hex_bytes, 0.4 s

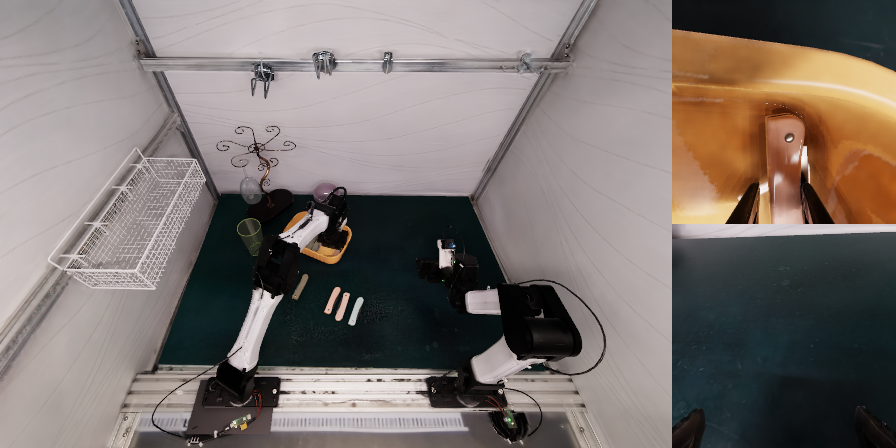R 339 813 508, -17 50 85, 99 10 14, 94. L 10 852 594, 21 97 14, 92 -15 -35, 29. Camera 872, 1 77 64, 100 -1 0

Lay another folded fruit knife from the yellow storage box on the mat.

8008008008008008000007EF8068087F87E47FEE21
